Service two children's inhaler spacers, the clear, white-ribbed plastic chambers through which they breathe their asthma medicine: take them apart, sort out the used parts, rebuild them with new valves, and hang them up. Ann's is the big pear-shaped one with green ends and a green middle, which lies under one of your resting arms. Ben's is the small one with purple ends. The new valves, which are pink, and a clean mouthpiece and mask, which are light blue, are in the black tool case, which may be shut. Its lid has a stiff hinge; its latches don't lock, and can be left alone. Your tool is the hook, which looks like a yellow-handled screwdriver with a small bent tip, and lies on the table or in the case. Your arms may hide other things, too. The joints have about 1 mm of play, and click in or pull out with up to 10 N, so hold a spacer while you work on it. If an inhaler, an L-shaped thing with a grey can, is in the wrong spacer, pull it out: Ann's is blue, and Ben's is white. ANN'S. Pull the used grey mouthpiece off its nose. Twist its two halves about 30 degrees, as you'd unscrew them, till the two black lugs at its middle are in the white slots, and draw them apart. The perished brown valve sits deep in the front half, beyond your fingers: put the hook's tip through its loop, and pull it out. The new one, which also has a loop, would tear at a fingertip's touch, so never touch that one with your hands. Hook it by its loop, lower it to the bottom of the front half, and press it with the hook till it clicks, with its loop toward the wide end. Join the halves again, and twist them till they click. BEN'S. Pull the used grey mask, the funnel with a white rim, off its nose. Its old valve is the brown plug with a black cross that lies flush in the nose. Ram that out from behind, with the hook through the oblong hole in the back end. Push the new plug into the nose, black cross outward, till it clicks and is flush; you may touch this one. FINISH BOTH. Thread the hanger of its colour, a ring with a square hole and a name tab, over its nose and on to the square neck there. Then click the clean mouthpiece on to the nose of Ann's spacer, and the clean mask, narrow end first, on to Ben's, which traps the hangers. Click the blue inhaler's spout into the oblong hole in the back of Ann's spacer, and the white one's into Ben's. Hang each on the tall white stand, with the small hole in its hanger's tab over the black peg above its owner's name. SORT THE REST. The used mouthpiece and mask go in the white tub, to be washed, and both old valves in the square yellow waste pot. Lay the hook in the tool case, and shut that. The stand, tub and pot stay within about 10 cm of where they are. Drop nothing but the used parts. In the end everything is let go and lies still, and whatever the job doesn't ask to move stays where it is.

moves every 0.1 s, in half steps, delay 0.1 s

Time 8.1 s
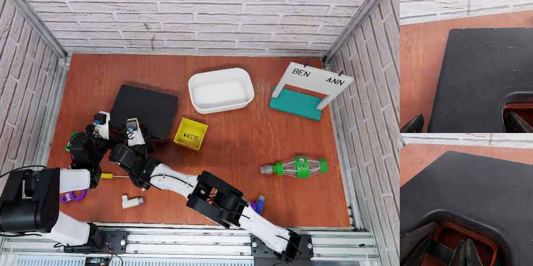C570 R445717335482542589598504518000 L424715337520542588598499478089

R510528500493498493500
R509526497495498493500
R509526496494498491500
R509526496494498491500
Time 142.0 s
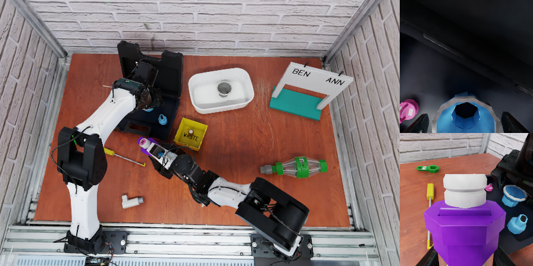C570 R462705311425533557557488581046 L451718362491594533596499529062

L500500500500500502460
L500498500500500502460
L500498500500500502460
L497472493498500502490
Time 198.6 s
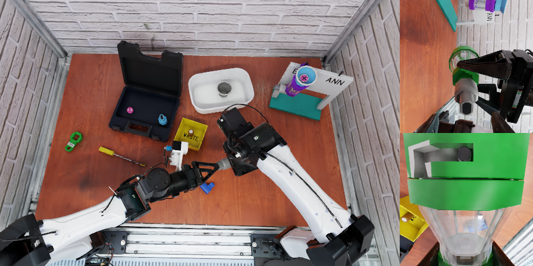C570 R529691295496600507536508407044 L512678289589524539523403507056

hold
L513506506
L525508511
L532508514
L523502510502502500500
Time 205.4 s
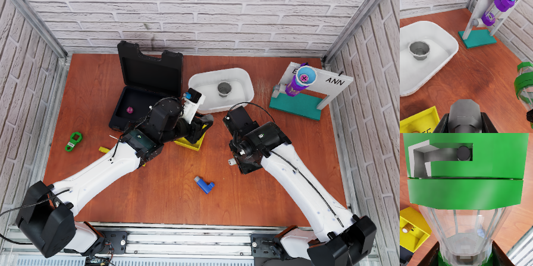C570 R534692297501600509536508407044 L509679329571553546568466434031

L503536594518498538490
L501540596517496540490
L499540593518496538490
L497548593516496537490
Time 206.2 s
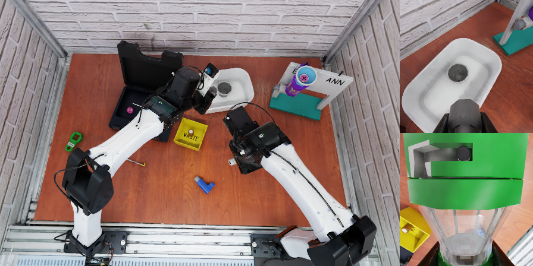C570 R534692297501600509536508407044 L512685355555561557573498432031

L486558565511498530490
L479562559509496528490
L475564559509496528490
L477568563511496528490
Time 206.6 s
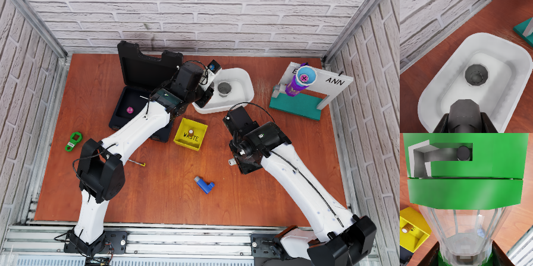C570 R534692297501600509536508407044 L510692366545564562573514433031

L475574561510496526490
L480570545506496521490
L488562530505496515490
L496552522504498509490
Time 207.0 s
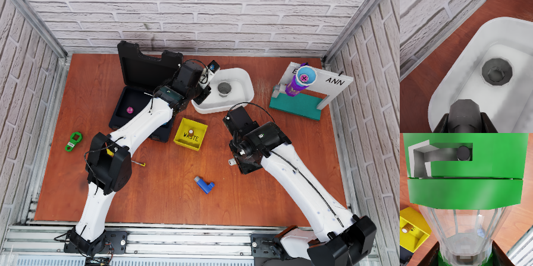C570 R534692297501600509536508407044 L506702372538567564571523434031

L501544518505498505490
L501548516
L498558512
L496566509499496506490
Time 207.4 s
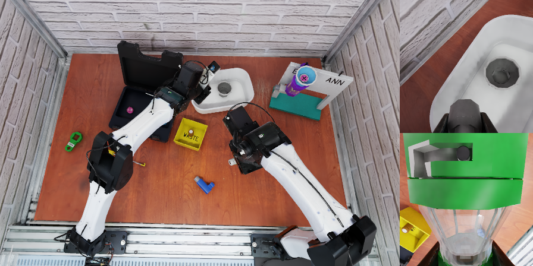C570 R534692297501600509536508407044 L507702373538565566571525434031

L497566508497496506490
L496562509499496506490
L496558509
L497552508
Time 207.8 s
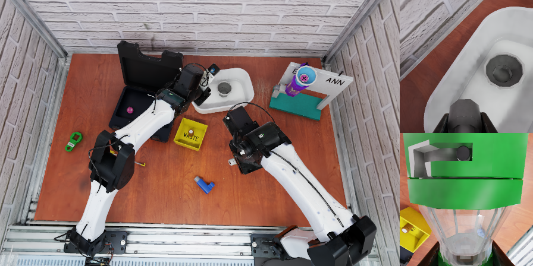C570 R534692297501600509536508407044 L507706373538565566571526434031

L497548508
L497544506
L497544506
L497546506
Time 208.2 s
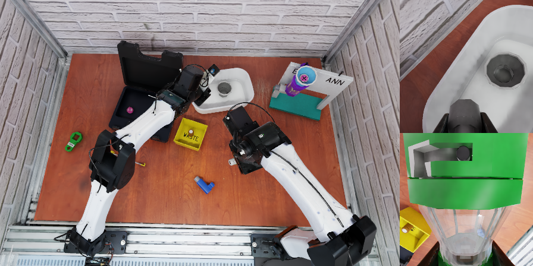C570 R534692297501600509536508407044 L507706374538564566571526434031

L497546506
L495540503
L498524502
hold
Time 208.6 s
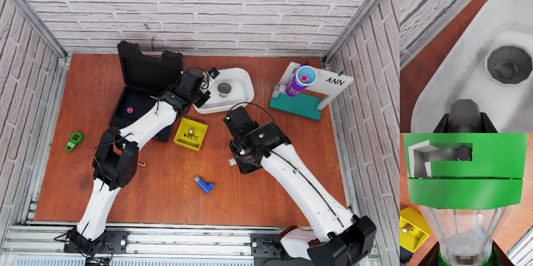C570 R534692297501600509536508407044 L506712374536567566571526435031

L500492502
L500492502
L502494500
L500494500
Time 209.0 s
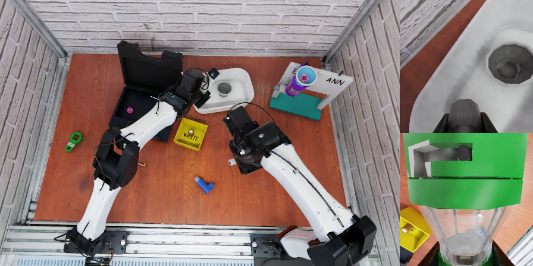C570 R534692297501600509536508407044 L506713374535566566571527435031

L500494500
L500494500
L500494500
L500494500
L500494500
R496506501507486497490 L500496500500500498516
R492512501516470493490 L500494500500500498516
R489514502522462492490 L497466493496500501515
R486506510528458491490 L494438489493502503500
R486496520530464493490 L492420486491502504500
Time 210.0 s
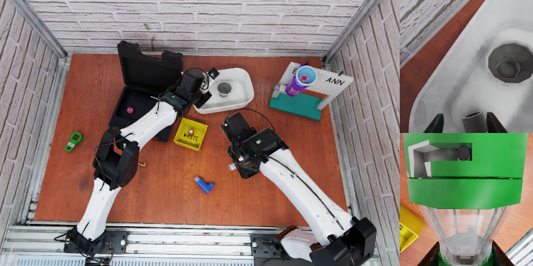C570 R534696294503599511549509413044 L506712374534568565571526435046

R488496524530466493490 L497394491496502499500
R488498522530466493490 L499382492499502496500
R488500520530466493490 L502380490501502494500
R484500520532460492490 L503400470490506488500
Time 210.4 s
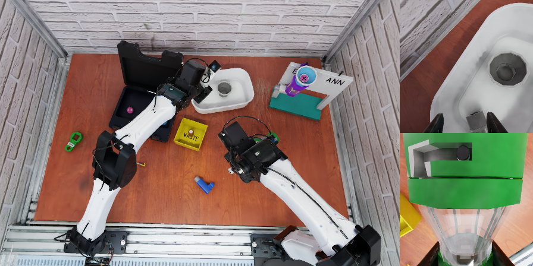C570 R534697294503598519562513422044 L506702374534569564571526434046

R482500523536456490490 L503424448479510484500
R479500525538452491490 L502442431471510481505
R479498527540452491490 L503448427467510480505
R479496529542452491490 L503450425467510478505
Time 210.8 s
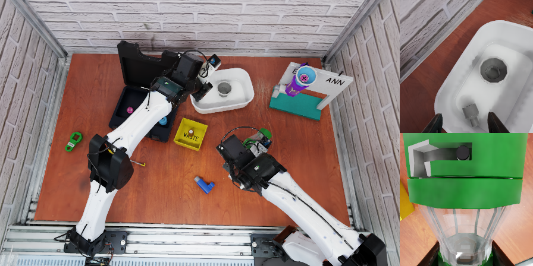C570 R533701292502596529580516442044 L506692368541572557569516430050

R476494530542450491490 L504458423465510479500
R474492532544450492490 L504460423463510479500
R472490532544450494490 L504464423463510479500
R468488533546450494490 L504466423463512479500
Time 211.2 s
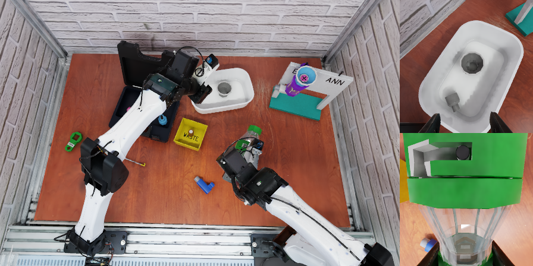C570 R533704291499592539591517463044 L507688361548575545567501426053

R468484533545450496490 L504460423465512478500
R463482534545452496490 L504458423465512478506
R463480534545452496490 L502462421463510477506
R461480534547450498490 L502468421461512479506
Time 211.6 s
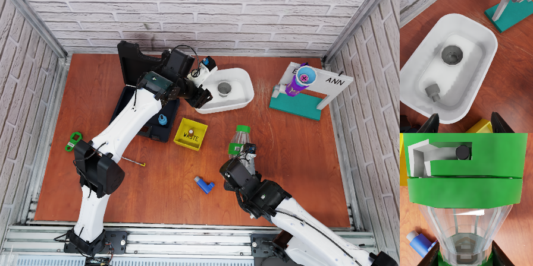C570 R532708291493587548598514489044 L507685353557576532563484424057

R459478533547450498490 L500474419461512479500
R457474533547450500490 L500474419461512479500
R454470532547450500490 L498472418461512479500
R452470530546448502490 L498468420461512479500
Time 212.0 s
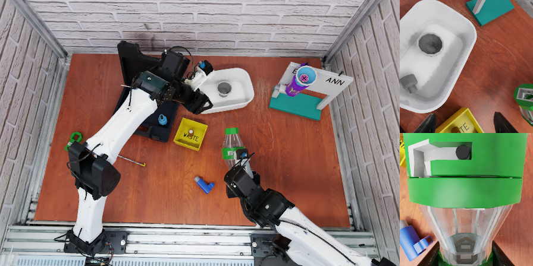C570 R532712291485581556598506518044 L507684344565575515557465426061

R448470527546448504490 L498468420461512479500
R445470525544446506490 L494472420461512479500
R445466525543444508490 L494474418461512479500
R447468523541448511490 L492472419461512477505
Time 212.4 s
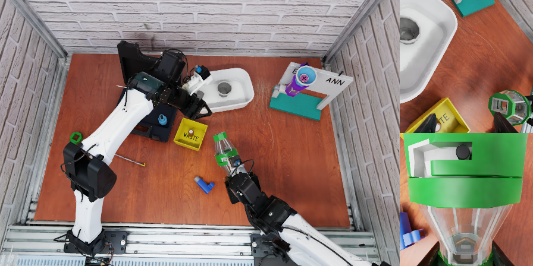C570 R531715290476577559592498540044 L506683337570571502552451430061

R451470522538452513490 L492470421461512477505
R453462524532466516490 L489470423461512477500
R452452528527478519490 L488472423461512477500
R454442532524486523490 L485474424463512477500
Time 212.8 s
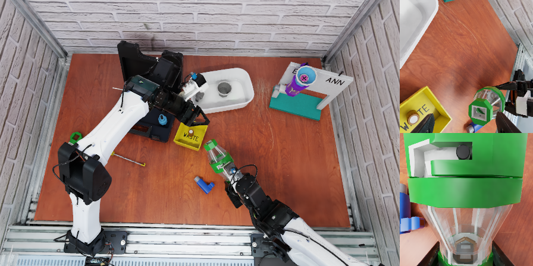C570 R529719289467574558581491558044 L504683328576564487544435438066

R458444531522492522490 L486472430467512480500
R462448530520496522490 L489470439473510481500
R464450528518496522490 L494468454480508484500
R467452527518498522490 L492470456482508485500
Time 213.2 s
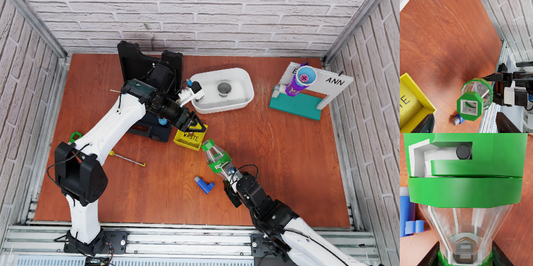C570 R528717290464572559580491559044 L501684322579557478538425446066

R471458523515498517490 L493470460484508487500
R478464520514500515490 L489474459484508487500
R483472515510500510490 L489476459484506489500
R488478512507500507490 L489476459484506489500
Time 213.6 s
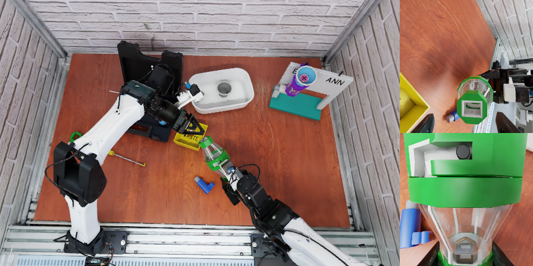C570 R525714292459567562580493560044 L500684320580553474535422448066

R492484509505500505490 L489474461484506489500
R497490506 L494470466488506490500
R497492504 L495470471490504490500
R498496502 L497472473491504492500
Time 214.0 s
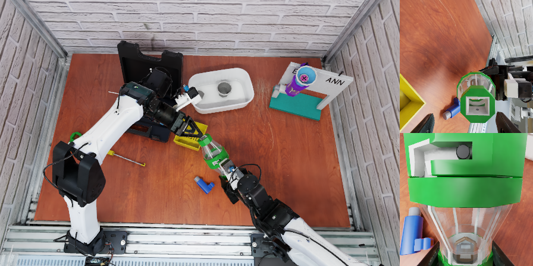C570 R524712293458565563580493560044 L500684318581551472533420450066

L496472475491504492500
L498472477491504492500
L498472477491502492500
L497474481493502495500
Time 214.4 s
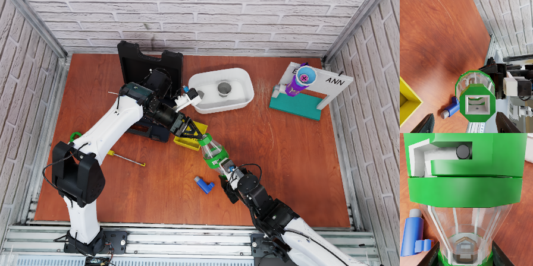C570 R524712293458564564580493560044 L499684317581550470532419451066

L498480487497502495500
L499492494
hold
hold
